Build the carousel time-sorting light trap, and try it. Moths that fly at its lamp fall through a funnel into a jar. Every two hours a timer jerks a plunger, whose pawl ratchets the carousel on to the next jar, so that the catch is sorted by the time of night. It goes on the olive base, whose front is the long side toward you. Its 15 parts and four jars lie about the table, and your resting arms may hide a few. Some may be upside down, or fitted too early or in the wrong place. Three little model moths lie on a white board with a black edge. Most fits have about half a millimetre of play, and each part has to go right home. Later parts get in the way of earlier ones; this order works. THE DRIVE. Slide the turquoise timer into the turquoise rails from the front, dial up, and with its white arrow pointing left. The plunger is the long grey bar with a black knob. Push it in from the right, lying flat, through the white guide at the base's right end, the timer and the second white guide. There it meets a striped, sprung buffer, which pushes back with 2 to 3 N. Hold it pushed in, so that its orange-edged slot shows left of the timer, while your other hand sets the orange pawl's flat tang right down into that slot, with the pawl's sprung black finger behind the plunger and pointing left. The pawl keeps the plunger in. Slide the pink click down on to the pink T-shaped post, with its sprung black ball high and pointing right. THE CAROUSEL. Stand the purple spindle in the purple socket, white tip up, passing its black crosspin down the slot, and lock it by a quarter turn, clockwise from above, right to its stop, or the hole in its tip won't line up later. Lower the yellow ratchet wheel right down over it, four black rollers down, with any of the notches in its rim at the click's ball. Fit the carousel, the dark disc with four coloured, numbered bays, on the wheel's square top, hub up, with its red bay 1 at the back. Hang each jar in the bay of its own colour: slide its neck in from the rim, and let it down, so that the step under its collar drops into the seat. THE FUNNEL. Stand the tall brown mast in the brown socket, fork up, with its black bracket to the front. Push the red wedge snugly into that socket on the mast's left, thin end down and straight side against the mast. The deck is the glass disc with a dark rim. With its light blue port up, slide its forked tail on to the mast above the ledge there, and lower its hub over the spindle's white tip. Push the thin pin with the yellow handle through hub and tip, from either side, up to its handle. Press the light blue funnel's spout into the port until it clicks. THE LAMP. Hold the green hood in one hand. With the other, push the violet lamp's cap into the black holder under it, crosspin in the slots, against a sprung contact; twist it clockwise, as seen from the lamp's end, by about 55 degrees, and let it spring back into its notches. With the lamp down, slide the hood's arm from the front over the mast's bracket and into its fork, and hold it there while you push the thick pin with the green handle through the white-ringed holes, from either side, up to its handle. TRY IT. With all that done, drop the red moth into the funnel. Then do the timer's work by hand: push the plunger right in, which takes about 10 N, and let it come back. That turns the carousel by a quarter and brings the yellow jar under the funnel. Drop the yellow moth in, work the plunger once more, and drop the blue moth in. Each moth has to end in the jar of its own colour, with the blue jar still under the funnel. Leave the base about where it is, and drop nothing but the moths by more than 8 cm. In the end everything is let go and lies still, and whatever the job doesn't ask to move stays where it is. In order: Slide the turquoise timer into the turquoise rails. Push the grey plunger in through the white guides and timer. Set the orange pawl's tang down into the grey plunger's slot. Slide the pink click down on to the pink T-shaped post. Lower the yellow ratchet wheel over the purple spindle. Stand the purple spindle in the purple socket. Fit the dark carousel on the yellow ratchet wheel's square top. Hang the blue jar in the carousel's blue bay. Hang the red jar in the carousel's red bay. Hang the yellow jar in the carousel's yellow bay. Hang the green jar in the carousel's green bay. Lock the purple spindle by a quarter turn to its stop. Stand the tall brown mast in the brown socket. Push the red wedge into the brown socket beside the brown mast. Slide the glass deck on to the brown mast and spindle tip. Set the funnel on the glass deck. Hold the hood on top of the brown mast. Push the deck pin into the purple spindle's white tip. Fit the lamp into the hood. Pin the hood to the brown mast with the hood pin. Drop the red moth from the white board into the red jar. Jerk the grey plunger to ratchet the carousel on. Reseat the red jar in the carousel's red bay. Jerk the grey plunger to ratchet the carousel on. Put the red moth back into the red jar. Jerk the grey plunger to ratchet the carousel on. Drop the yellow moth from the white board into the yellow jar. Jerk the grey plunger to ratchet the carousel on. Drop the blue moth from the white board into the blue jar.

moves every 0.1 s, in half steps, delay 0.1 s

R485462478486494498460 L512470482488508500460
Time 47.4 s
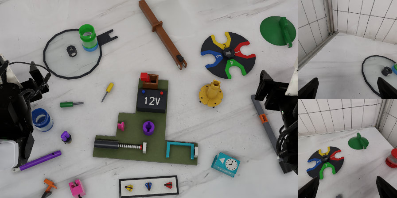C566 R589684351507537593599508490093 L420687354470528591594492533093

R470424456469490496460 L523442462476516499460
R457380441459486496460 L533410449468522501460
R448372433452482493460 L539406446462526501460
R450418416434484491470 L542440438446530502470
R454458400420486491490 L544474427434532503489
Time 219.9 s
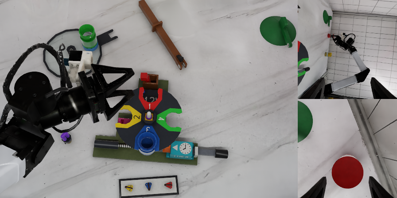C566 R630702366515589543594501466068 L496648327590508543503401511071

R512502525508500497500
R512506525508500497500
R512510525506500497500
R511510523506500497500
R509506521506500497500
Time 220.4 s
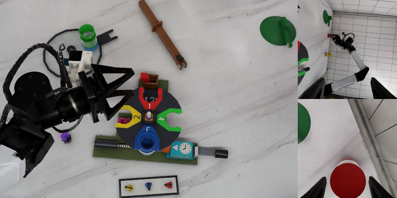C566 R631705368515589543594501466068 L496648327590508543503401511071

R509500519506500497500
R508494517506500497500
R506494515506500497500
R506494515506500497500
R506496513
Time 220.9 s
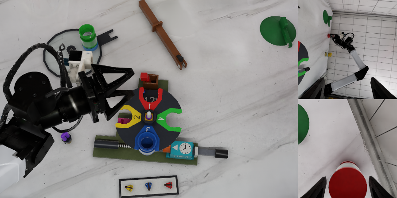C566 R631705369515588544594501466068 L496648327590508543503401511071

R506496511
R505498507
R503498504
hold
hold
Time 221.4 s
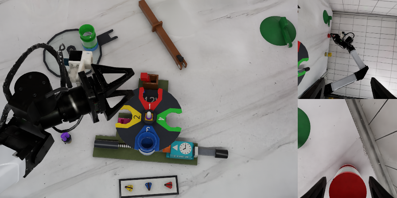C566 R632705371516587546594500466068 L496648327590508543503401511071

hold
R500500500500500500460
R500500500500500500460
R500500500500500500460
R500500498500500500460
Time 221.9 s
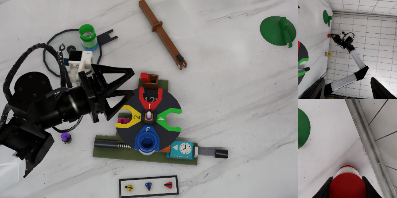C566 R632705371516587546594500466046 L496648327590508543503401511071

R500500500500500500460
R500500500500500500460
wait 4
R498460498
R495422497
R461394483502498516490
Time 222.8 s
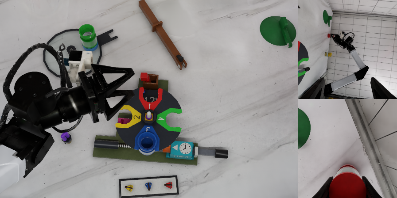C566 R632703371516588545594501466046 L496648327590508543503401511071

R425378466506498529490
R390376447506496544490
R369380444510494553490
R358394439506494560490
R356406436505494564490
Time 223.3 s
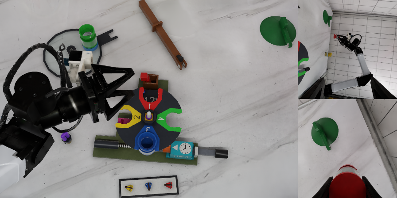C566 R617681367498586552593521468046 L496648327590508543503401511071

R353414430503494566490
R352416426501494566490
R352414426501494566490
R352410428503494566490
R355410430504494568490
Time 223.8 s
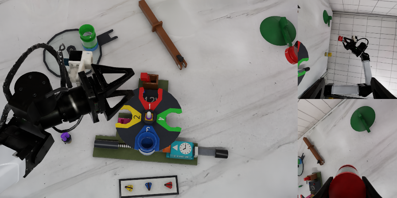C566 R593664358468577556580553473046 L496648327590508543503401511071

R357408429504494568490
R359406433504494568490
R362406435503494566490
R368404440507494564490
R375402445509494563490
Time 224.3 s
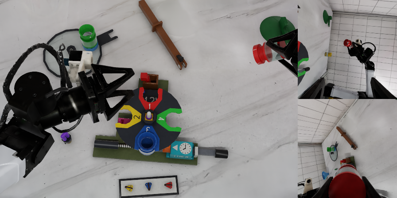C566 R567647347442559556557579476046 L496648327590508543503401511071

R390416451508496557490
R405428459509496551490
R414450464509498549490
R417464467511498547490
R419482469512498545490
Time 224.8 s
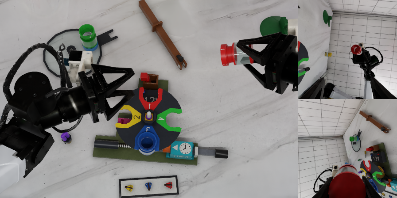C566 R547639338426538556531593478046 L496648327590508543503401511071

R423488472514500544490
R434498479518504542490
R441504482520506540490
R445502485522506539490
R450496487523506537490
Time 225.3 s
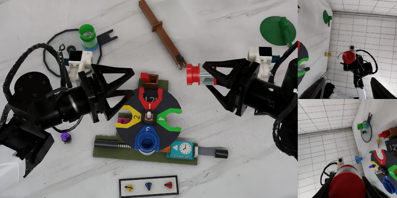C566 R531650332418522553511597477045 L496648327590508543503401511071

R467478495525508531490
R470472502522508525490
R470468504521508519490
R468476501518506516490
R480484501514506512490
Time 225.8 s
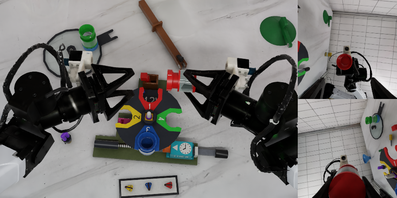C566 R522651330416509554499599483045 L496648327590508543503401511071

R486486504512508510490
R488484504511506507490
R486484500509504505490
R488484502509504505490
R488480504509504505490
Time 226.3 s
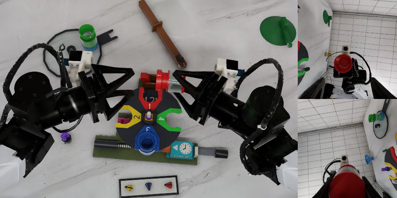C566 R518652330417507555497599483045 L496648327590508543503401511071

R488476504511504505490
R486472504511504505490
R492466503513504506490
R497464505513504506490
R503466504513504506490
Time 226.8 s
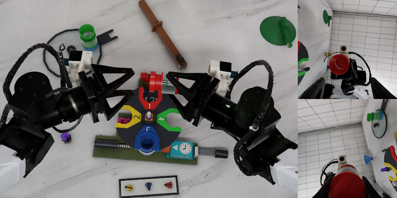C566 R515653331417508556497598483045 L496648327590508543503401511071

R503468504511502507490
R502468502511502507490
R502468502511502507490
R502472500511502505490
R502476500508500503490
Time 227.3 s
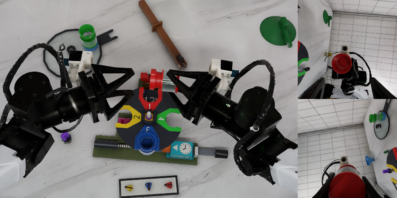C566 R515651331418505557496599485045 L496648327590508543503401511071

R502484498
R502488498
R502494498
R502496498
hold
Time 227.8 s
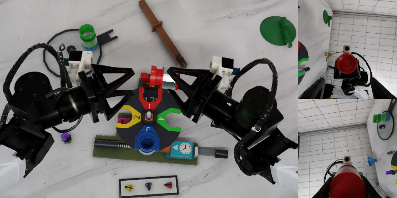C566 R516649331418503557495599488045 L496648327590508543503401511071

hold
hold
hold
hold
L513502508
L527504516
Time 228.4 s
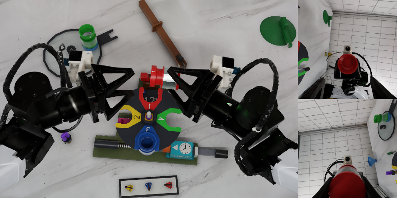C566 R516648331418502557495599488045 L497648327590508543504401512071

L535502521500500498500
L532488526
L524474525505498495500
L519468524507498493500
L519472520507498493500
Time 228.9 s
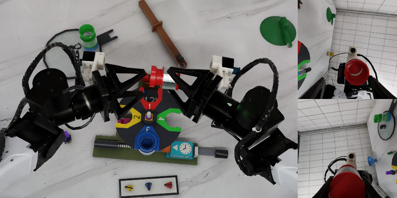C566 R515648331418502557495599488045 L503651329590511541505401515071

L518478516505498495500
L518478516505498495500
L516476516505498495500
L517478518505498495500
L512478514503498495500
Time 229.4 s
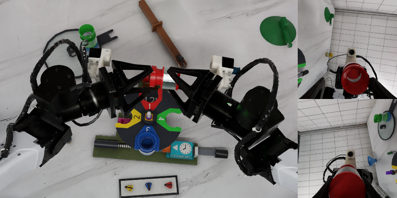C566 R515648331418502557495599488045 L506651331590511541505401514071

L510478513503498495500
L505478509503498495500
L503480510503498495500
L503480508
L503480508
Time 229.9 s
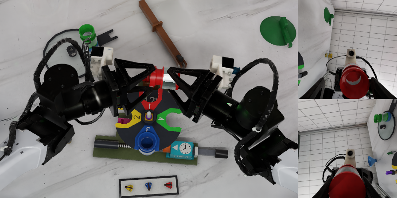C566 R515648331418502557495599488045 L507651331590510542505401514071

L503482508
L503488506
L500496502
hold
L500500500500500500460
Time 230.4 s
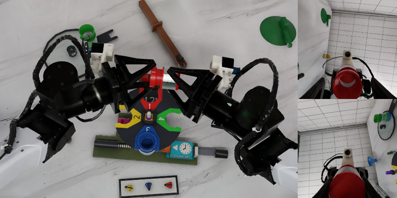C566 R515649331418503557495599488045 L507649332590508542503401513071

L500502500500500500460
L500502500500500500460
L500500498502500500460
L500500500502500500460
L500500500502500500460
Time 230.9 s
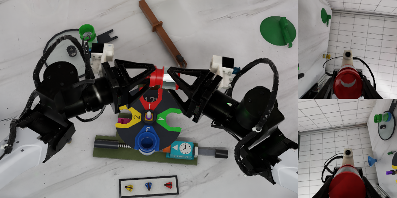C566 R516648331418502557495599489045 L507649332590508542503401513044

hold
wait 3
R500502500498500500528
R500502500498500500528
R500502500498500500525
L500504498
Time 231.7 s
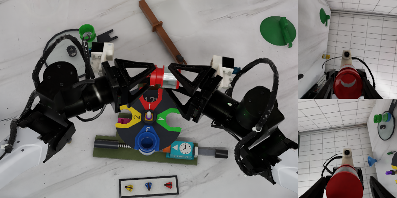C566 R516649331418503557495599488072 L507648333590507543502401511044

L500508498
L500508498
L498508498
L498508498
L498508498
L498506498
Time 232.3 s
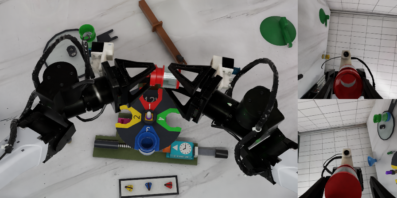C566 R516649331418503557495599488072 L507648332590507543502401511044

L500504498
L500504498
hold
hold
hold
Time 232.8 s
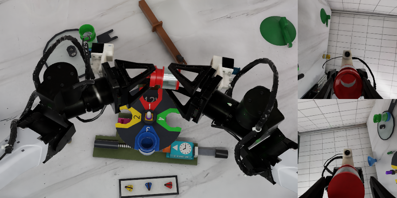C566 R516649331418503557495599488072 L507649332590508542503401512044

hold
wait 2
R522500483
R546500467502500498500
R567504456510496488500
R573520457515490478500
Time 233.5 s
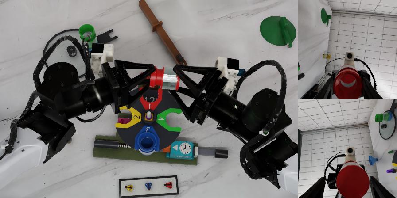C566 R521645327418500557494599491072 L507649332590508542503401512044

R560534465520484467500
R548546469522480458500
R538554466524476452500 L499498510500496514490
R537552464526474452500 L501500518502490528490
R537542464528474454500 L502494526504486540490
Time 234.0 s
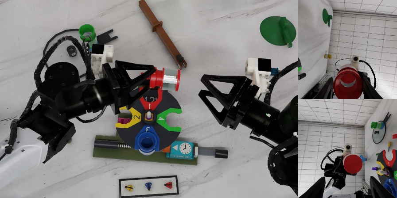C566 R534648323415509553514599507072 L507651333589514543509401514044

R538528466532472455500 L500484530506486546490
R538522466534472455500 L496492531505484550490
R537524464532472455500 L492506529502482554490
R539528462532472455500 L492520529498482557490
R539530460530470457500 L490530532494482559490
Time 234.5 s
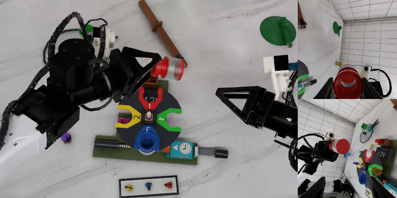C566 R543650320414522546538588529072 L509645338579533552533406510044

R541532460530470457500 L489536534494480559490
R539536460528470458500 L486536532494480559490
R538538456526470458500 L486532530496480559490
R538536454527470460500 L484528531496480559490
R540532454527470462500 L482524531496480559490
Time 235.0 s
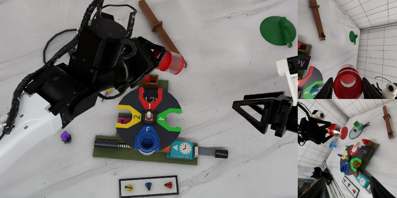C566 R553653316417537543556566551072 L510647343559556558561422514044

R538528452527470462500 L478524531496480559490
R538526452527470462500 L478524529496478561490
R538526452527470462500 L476526528496478561490
R540526456525472462500 L475530526496478561490
R540526456525472460500 L471532526497478563490
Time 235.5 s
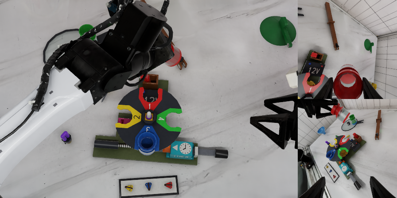C566 R563655312423548542561538570072 L512648349533570563580444521044

R539524458525472460500 L469540525495480563490
R539522458523472462500 L469544523495480563490
R539522458523472462500 L466564517491482562490
R539522460521472463500 L465578513489484562490
R521518465513478476500 L466594505485488553490
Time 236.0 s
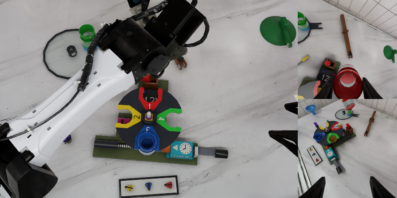C566 R574659308433559545558504581072 L512655354504577563592472528044

R506512471503484490500 L468598501484490543490
R493510477494488499500 L471594494487492534490
R491508481490494503500 L477588493488494528490
R490506483489496506500 L481578495491494521490
R490506483489498508500 L489566491494494515490
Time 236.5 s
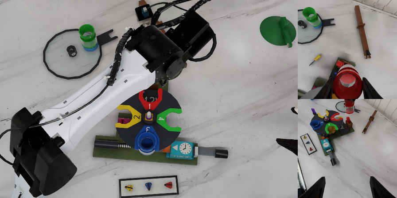C566 R576660306436563544553494585072 L509670353489582556594491531044

R490504485489498508500 L490556489498494512490
R492502489491500507500 L492546487499496510490
R495502493495500505500 L493528493501494506490
R497500496 L491514493505494503490
L491504495506492501490
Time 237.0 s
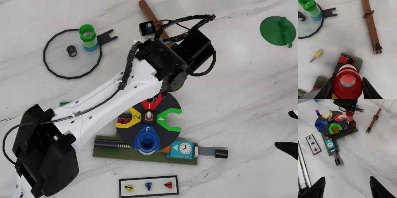C566 R574660304433562540552500586072 L509679351486583554595496530044

L488508490505492503490
L490498489506492501490
L489494491506492501490
L486492490508492501490
L487488494508492501490
